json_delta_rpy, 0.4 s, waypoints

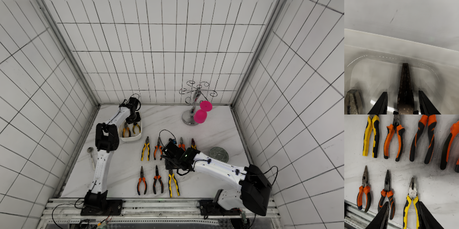R 194 -48 118, 29 31 -90, 17 -95 -27, 41. L 562 231 16, 31 11 -94, 33 -94 0, 41. Camera -116 -55 899, 65 0 -76, 0 -100 0

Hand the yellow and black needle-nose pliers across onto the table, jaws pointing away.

{"right": {"position": {"x": 0.2, "y": -0.2, "z": 0.0}, "grip": 0.44}, "left": {"position": {"x": -0.4, "y": 0.1, "z": -3.9}, "rotation": {"roll": 0.0, "pitch": 0.1, "yaw": 0.0}, "grip": 0.00}}
